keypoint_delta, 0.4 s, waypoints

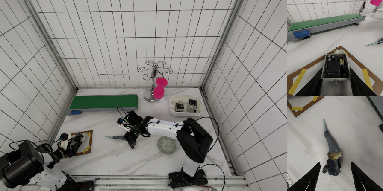R -104 779 383, -46 86 21, 45 3 89, 73. L -450 825 359, 39 41 82, 91 -1 -42, 59. Camera 860, -2 74 67, 100 2 0

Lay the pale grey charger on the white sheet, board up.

R490510501491491502473487500 L504512498525489488494490511
